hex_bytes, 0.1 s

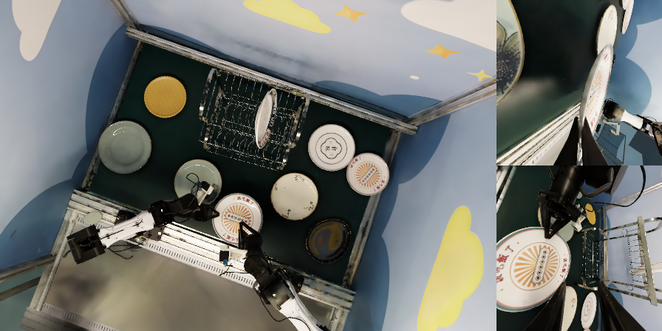R -24 1215 -135, -41 52 75, 12 -79 61, 45. L -129 1344 -95, 77 61 -17, 61 -79 -7, 5. Camera 1457, 0 100 7, 100 0 0

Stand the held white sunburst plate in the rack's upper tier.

80080080080080080087388782E79D87380F7ACFFF
